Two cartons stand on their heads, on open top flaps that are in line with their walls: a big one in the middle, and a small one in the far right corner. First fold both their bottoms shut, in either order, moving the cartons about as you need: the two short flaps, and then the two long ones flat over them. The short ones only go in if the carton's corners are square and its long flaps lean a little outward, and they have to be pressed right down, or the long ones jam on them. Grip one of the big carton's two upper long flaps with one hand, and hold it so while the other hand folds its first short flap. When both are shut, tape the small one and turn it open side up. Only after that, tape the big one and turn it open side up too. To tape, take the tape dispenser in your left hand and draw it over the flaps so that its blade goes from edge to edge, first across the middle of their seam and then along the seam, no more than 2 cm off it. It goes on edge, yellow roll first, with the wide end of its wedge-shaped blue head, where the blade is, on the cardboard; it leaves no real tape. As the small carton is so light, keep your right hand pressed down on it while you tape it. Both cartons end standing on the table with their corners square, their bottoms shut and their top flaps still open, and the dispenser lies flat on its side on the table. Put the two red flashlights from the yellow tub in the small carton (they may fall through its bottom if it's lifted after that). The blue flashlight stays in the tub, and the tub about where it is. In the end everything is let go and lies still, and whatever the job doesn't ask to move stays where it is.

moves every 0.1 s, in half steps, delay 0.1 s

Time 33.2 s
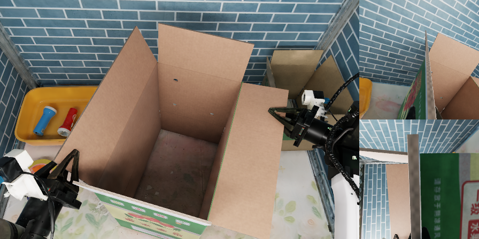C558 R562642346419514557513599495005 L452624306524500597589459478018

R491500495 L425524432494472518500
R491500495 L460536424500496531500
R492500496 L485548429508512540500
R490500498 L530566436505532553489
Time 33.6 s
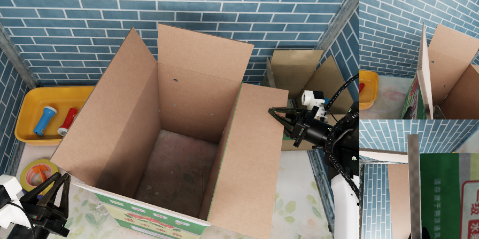C558 R562642346419514557513599495005 L450628294530504595590466473021

R492500499 L568574435503546560489
R494500500 L596542428499560561490
L620520415493576558495
R500500500 L621482414487584547493
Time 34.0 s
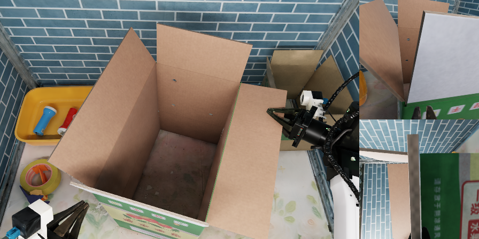C558 R561642346419514556514599495005 L464635281557517580582491444003

R503500500 L624456412487588540500
R506500500 L617458428490578532500
R506500500498502501496 L612474440493570529500
R506500500 L583496465495548522500
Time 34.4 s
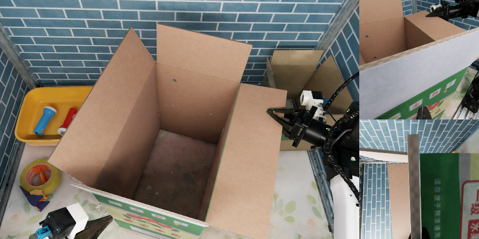C558 R561642346419514556514599495005 L478626275574532559563498422000

R506500500 L559496480494534515500
R506500500 L534498482495522507500
R506502500 L521498485497516503500
R506500500 L514502483498512501500
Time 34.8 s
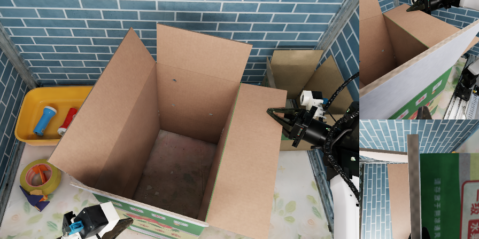C558 R561642346419514556513599495005 L484626274578537551555500417000

R506500500 L511502488498508501500
R506500500 L508502491498506501500
R503500500 L509502492
L508500494
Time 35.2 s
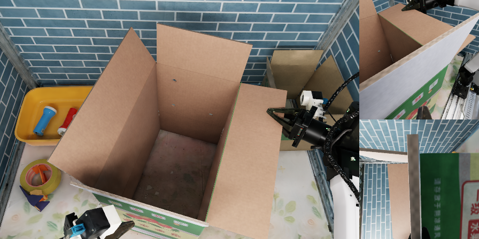C558 R561642346419514556513599495005 L485626273579537549552500415000

L506500495
L506500498
hold
hold
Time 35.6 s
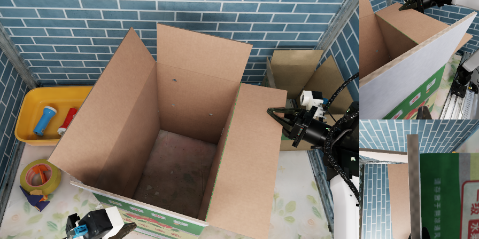C558 R561642346419514557513599495005 L486626273579538548551500414000

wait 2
L505502496500508500500
R499500498 L512506493498518501500
R499500496 L513502515497516503500
R499500496 L514496538497512503500
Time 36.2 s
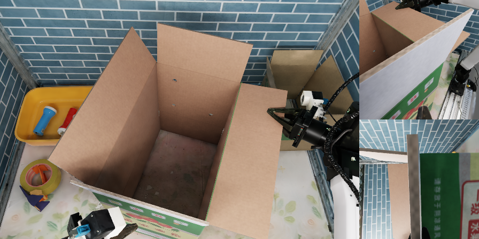C558 R561642346419514557513599494005 L486627273580539545549500413000

R498500494 L515498552494508508500
R498500494 L521502553492508512500
R496500493 L525510552492508515500
R496502493 L524516553492506515500
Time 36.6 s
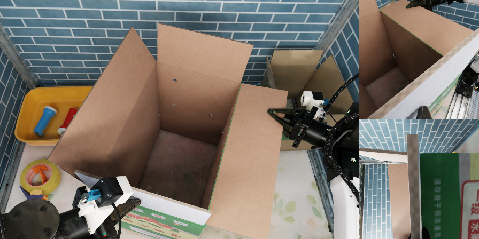C558 R561642345419514557513599494005 L488626286577544547552500415000

R496502493 L522522554493502511500
R496500495 L522524557494500508500
R497500497 L521538556495500507500
R497500497 L524548560495498507500
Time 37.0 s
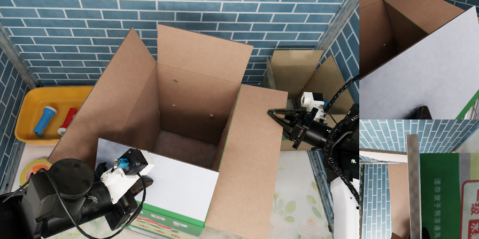C558 R561642345419514557513599495005 L491630295572552546554500416000

R496500498 L524554553497498505500
L521552547497498505500
L514540535498498504500
R499500498 L509530526
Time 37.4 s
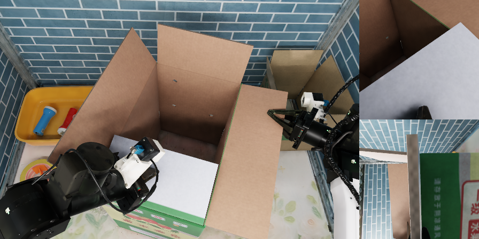C558 R561642345419514557513599495005 L494639303568557545556499417000

L507528518500498503500
L505530512
L501522507
L498520504
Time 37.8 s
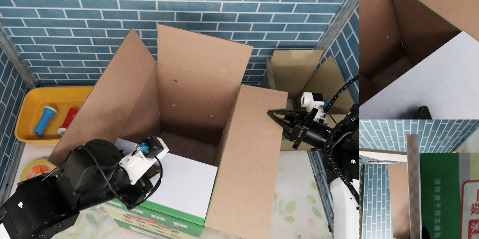C558 R561642345419514557513599495005 L495642305568558545556500417000

L495508504
L497502503
L497502503
L495502504
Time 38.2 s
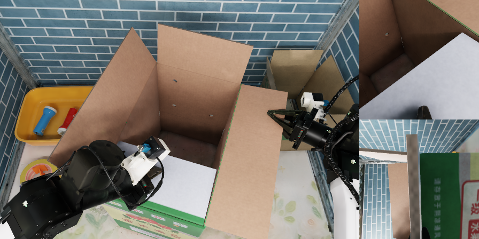C558 R561642345419514557513599495005 L495644305567559545556499417000

L497502503
L497498503
L497496503
L497496503
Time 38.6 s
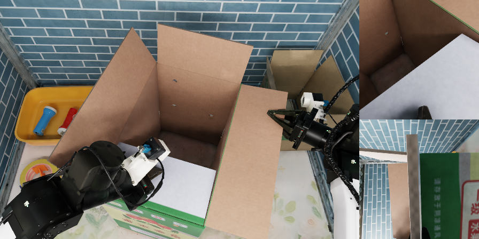C558 R561642345419514557513599495005 L495644305567559545556500417000

hold
hold
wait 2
R500498500500498500514 L496498493492502506500
L492494484487504513500
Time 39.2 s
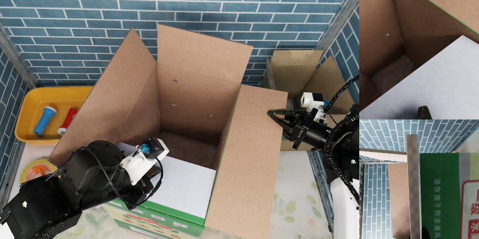C558 R561642344419514557512599492006 L494644305567558546556500417000

R500498500503498497514 L496446485491512505500
R501490504516498492500 L503408487495518497500
R507482489519492492515 L486382509506522482500
R514478470520488493513 L468376521514524470500
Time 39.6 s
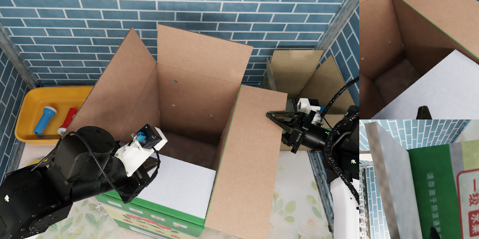C558 R560644343418515554508598484023 L494630306570555545554500416000

R539472459523492494509 L442384540521522466500
R562472456525496492500 L439380549529526463500
R578462481537500482500 L429400562530526464500
R583454506549502472500 L420418570530528467500
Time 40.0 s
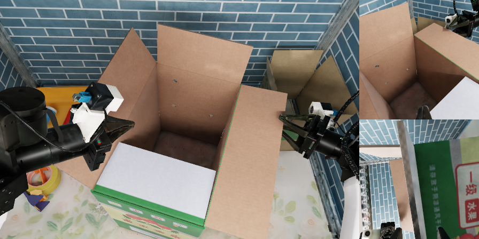C558 R570640338418513556508599488035 L478607319579531553555504416000

R563450538566502455500 L407468583524528475500
R547446560579502439500 L402500592519528479500
R518440571587498432491 L414548590513530484500
R504432586590496427491 L425580589508530488500
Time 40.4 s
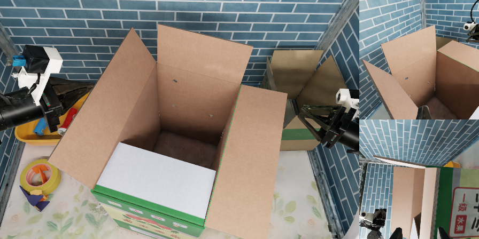C558 R579633345422513561526596513031 L457606336582518555555505416000

R477438597592494429485 L473606564504534492500
R465440605590496430490 L512618545500536494500
R450448618593498433486 L540604516497534497500
R446448629597500435491 L548582501499530498500
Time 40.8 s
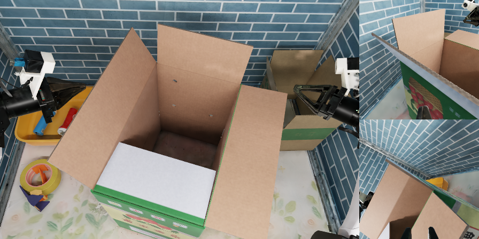C558 R573627356420514559544580541014 L452625346587517546547500412000

R439456632601504437488 L540546492500524497500
R434462633603506440494 L531528490499518496500
R424486618597506445500 L521512490499514496500
R418504605593504449500 L518504490497510497500
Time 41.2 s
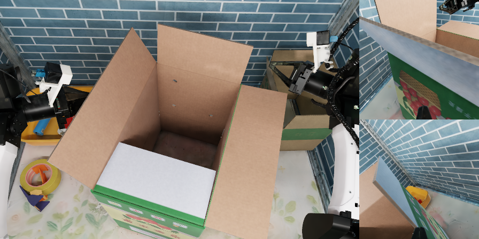C558 R558627376420512559557543569000 L456634347590518539540499408000

R416506571579504457500 L517500489497510497500
R415508545569502463500 L514500488497510497500
R434494506545506470500 L512500490496508495500
R450480474528508474500 L512500490496508495500
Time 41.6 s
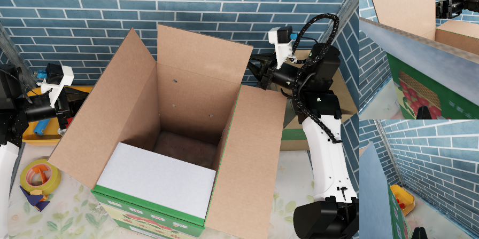C558 R544632382419511557558520579000 L456634347591518538539500408000

R473472449516514476500 L511500491495508497500
R482466429511516475500 L508502494495506497500
R484474419507516471500 L503502497
R484488422503518469500
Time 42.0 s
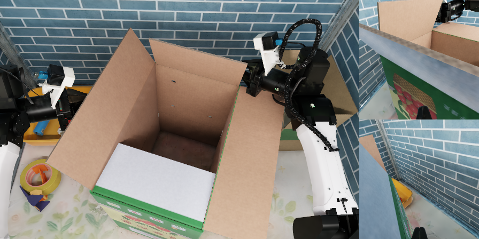C558 R538631373423519560563513576000 L458634345592517535536498407000

R489514428495522465500
R496534436489526462500 L501500504
R500534440488528461500 L500500503
R505526444489528459500
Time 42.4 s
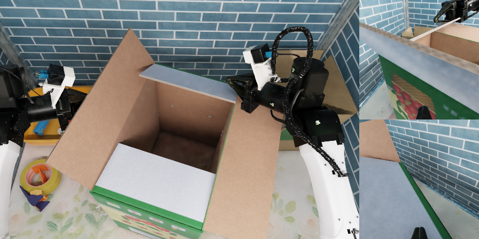C558 R534632361430533563569511572000 L458634345592517534535497406000

R504534455487526459500 L497498503501496502500
R505540465485524460500 L493500504
R505538478488520463500 L488500505503492503500
R505538488491514468500 L487498506503490503500
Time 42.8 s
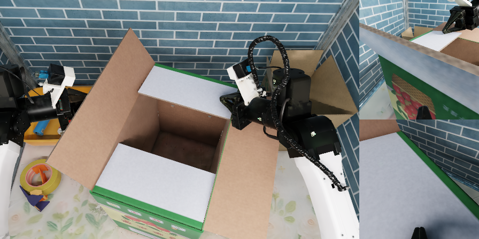C558 R531641352442553562576509564000 L458634345592517534535497406000

R504522502498510476500 L490498506503492503500
R500512513503506482500 L491498505503492503500
R500500518508504488500 L490500503503492503500
R501498517508504491500 L490500503503492503500
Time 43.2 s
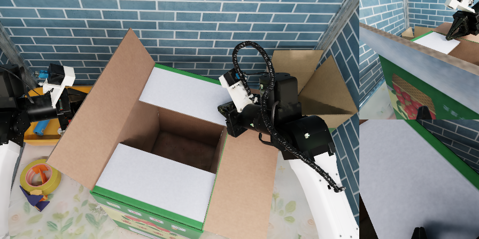C558 R531645349449562560579506561000 L458634345592517534535497407000

R501496517509502492500 L490500503503492503500
R501496517508502494500 L490500503503492503500
R501496517508502494500 L491500502503494503500
R501496517508502494500 L494498500
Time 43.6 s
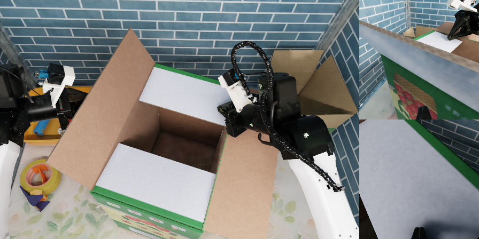C558 R531645349450562560579505561000 L457634346592517536537498407000

R502496514508502494500 L497496497
R502496512506500495500 L500498497
R502496509506500498500
R501496507
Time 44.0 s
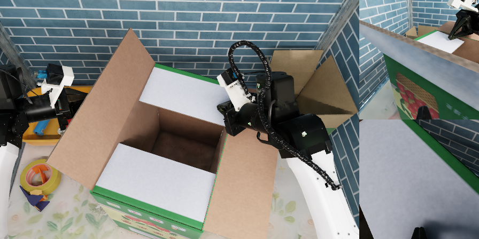C558 R530645350452563561580503560000 L457633346591518538538499408000

R501494504
R500494503
R500496503
R500496503
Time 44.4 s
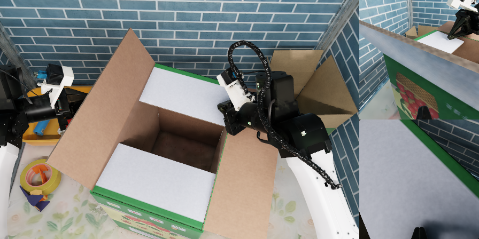C558 R531645351453563562580501560000 L457633346591518538538499408000

R498496501
hold
hold
hold
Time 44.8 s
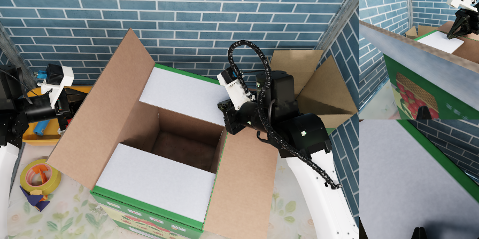C558 R531645351453562562580501560000 L457633346591518538538499408000

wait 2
R497498497
R499496496
R500482487500496503500
R499468477501494504500
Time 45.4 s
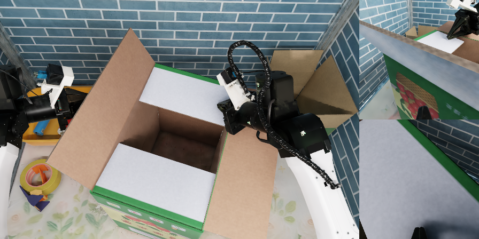C558 R531645351452562562580501560000 L457633346591518538538499408000

R518424459520490517500
R536386444537486529500
R576384416553486539500
R597386395567486546500
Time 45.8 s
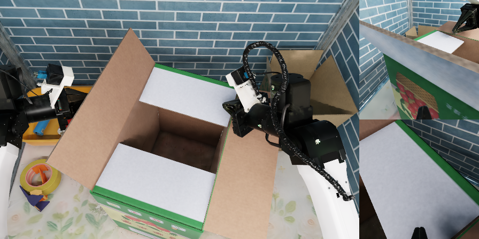C558 R537635345444550567578503562000 L457633346591518538538499408000

R607416382573488546500
R603428380576488544500
R587468383571492535500
R574500383563494525500
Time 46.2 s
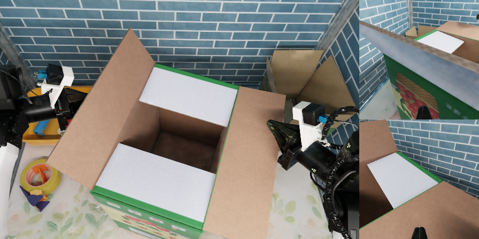C558 R558631329443517580582501558000 L457633346591518538538499408000

R546560399547502518500
R527600417534508516500
R492600457519512513500
R481586490506520513500
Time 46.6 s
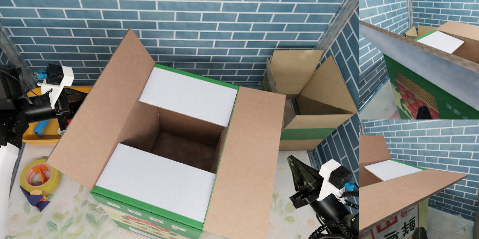C558 R569647314450492586587499550000 L457633346591518538538499408000

R452516511498514504500
R447482526489512499500
R463456534475516492500
R483440533469522484500
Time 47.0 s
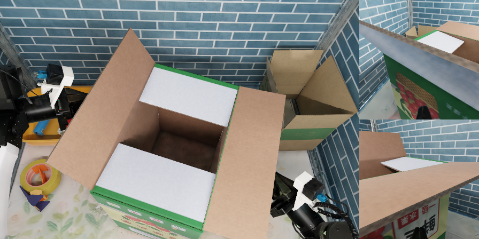C558 R553648312442491581581501558000 L457634346591518538538499408000

R494434531465528480500 L498500501
R495436528461528475500 L498500501498500501500
R478444526464522475500 L507494496496498501500
R471452527465520474500 L518488493494498502500
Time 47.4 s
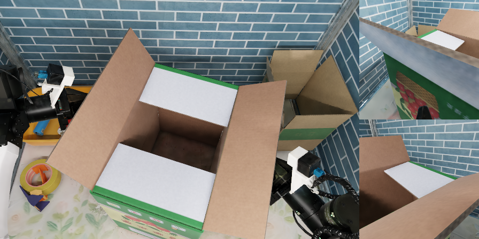C558 R548633315445504583583501555000 L457634346591518537538498408000

R462478526468518477500 L533468477491496505500
R461494525471516480500 L544456466489494509500
R464506522472516482500 L557462468486494517500
R463506521475514482500 L562476477484492524500
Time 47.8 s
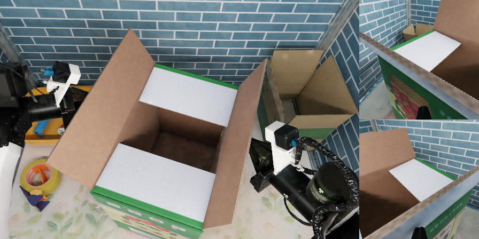C558 R537626318445520581583500556000 L461631344591521537538495408000

R459504519476512484500 L566490482483490527500
R454508517476510486500 L568506482482490528500
R454518517476510486500 L569516479483490530500
R454528517476510486500 L567518480488490529500
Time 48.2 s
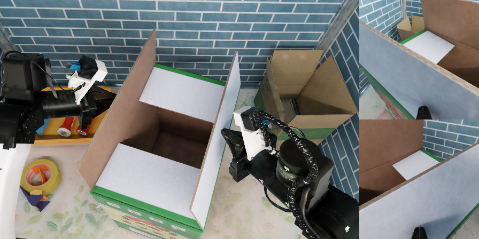C558 R525627323448536577583500556000 L475627340587535535538496408000

R461532512478508487500 L563532481489492527500
R463538512478508487500 L560542481490492529500
R468546511478508487500 L552564485488492529500
R469552510478506487500 L548580489486494530500
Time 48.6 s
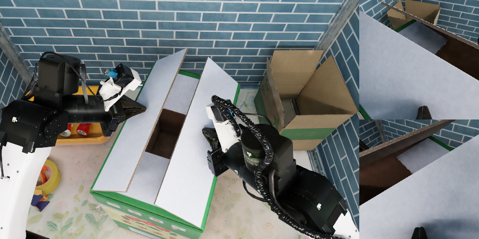C558 R517632325451546574583500556000 L486631336583546532537497407000

R477556506478506487500 L532580489486494527500
R484558503478506487500 L522570489492496525500
R489534496484500490500 L514536488494498515500
R491510492491496495500 L506508485496500508500
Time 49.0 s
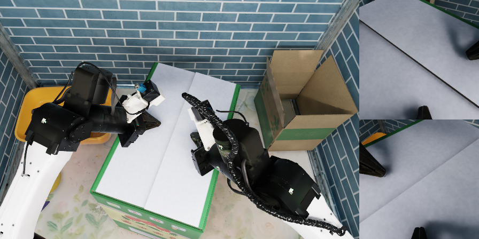C558 R512641327454557568583500556000 L493641333578557528536496407000

R500456479501480510514 L492466496496500493500
R510410468511464525509 L482422510499502474500
R550392460529450541524 L442392533514500452500
R586390454545442551516 L399384548525496437500
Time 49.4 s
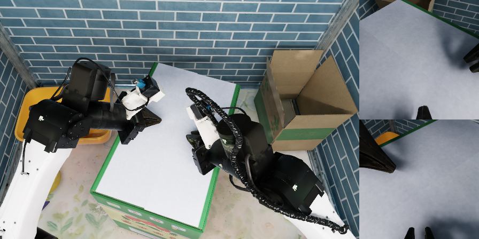C558 R512637326445555563578505563013 L492636335580553528536495407000

R612422438556442552531 L374432548524494435500
R607442431565440550521 L374454540528496437500
R583504443562440537532 L407506523526502447500
R569548455560442525521 L436548517522506455500
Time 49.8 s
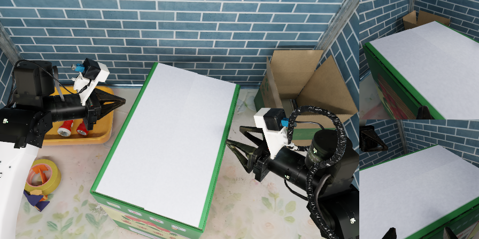C558 R537631322427524564568509573051 L469637346587529539545483412000

R537592464551444514527 L471582503520512465500
R518612469548446507517 L491592495520512471500
R492624478539450503519 L506594485516510476500
R478626487533456501510 L515594480513508478500
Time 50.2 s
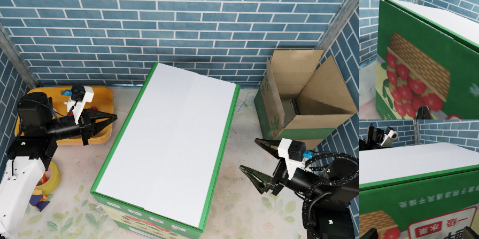C558 R547652319414506551551502586085 L463662348592515537540469414000

R470610492523464502506 L512572480513506484500
R466598497515472503500 L510562484510502487500
R468572493508480504500 L507534489508500491500
R474554491503486503500 L508514491508500494500
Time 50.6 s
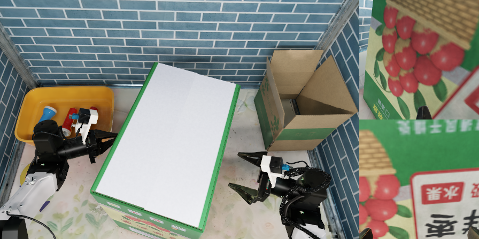C558 R543677319406502535535503594093 L463680344593509536536462415000

R485522494504492502500 L506492498510502497500
R490504498 L504486499509502498500
R494496500 L504488499507502499500
R496498501 L504490499
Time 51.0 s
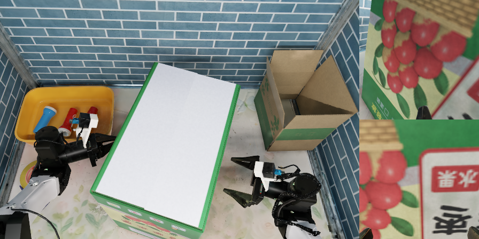C558 R541682318405500531531500595093 L463682343593507536536463414000

L504492499
R497504503493500501500 L506492500
R498504501493500501500 L504494499
R500504503493502501500 L504494499
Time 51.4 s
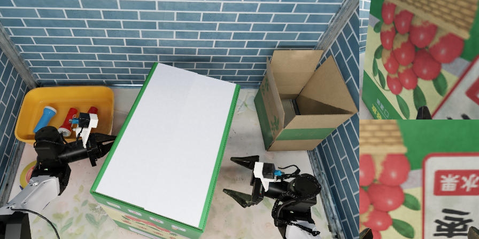C558 R540681318405500530530500595093 L464681343593506536535464414000

L503496500
hold
hold
R501496502
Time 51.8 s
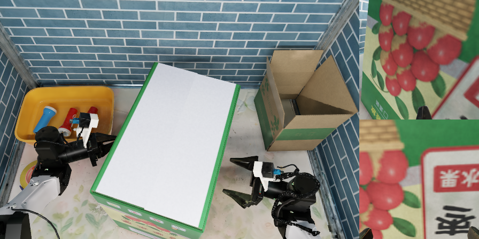C558 R540682318404501530530503595093 L464681343593506535535465413000

R501494502
R501494502
R500496503
R500496503
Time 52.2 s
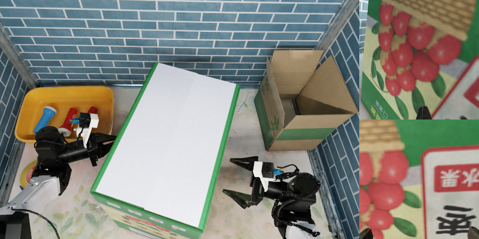C558 R540682318405501530530503595093 L464681343593506535535465413000

R500496503
hold
hold
hold
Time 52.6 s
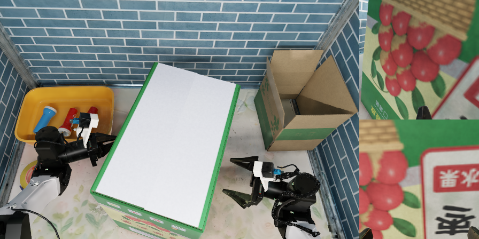C558 R540682318405501530530503595093 L464681343593506535535465413000

hold
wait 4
R499498511503504500500 L502494506501494502500
R496494524504510499500 L505490509503488500500
R482486531507508499500 L520486499503490500500
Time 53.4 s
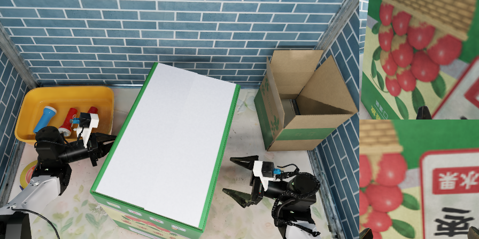C558 R540681318405501531531502595093 L464681344593506536535464413000

R469480534507506499500 L534482485506496500500
R465490527503502500500 L544486463504508499500
R470498517500500500500 L548492452503518497500
R478506511497500500500 L543498446500524497500
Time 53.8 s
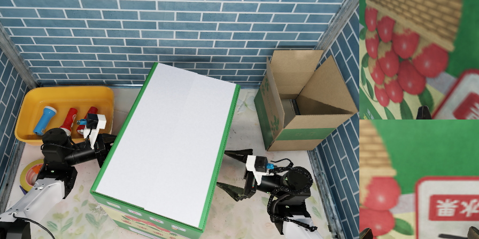C558 R534678322405499531531498595093 L471678341594505535535466412000

R481506505498498501500 L543498443500530497500
R480504504 L547496435500534497500
R478502502498496501500 L554494424502540496500
R479500500 L557490418502544496500
